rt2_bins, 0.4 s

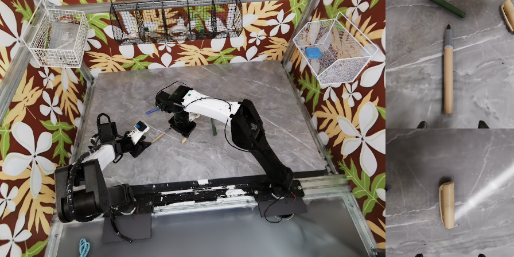R 271 59 77, -1 0 -100, -69 -72 0, 42. L 262 230 54, 46 -59 -66, -80 -60 -2, 37. Camera -169 43 857, 51 -3 -86, -9 -100 -2

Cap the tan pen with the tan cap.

0 132 124 102 127 129 128 135 148 100 116 128 129 125 150
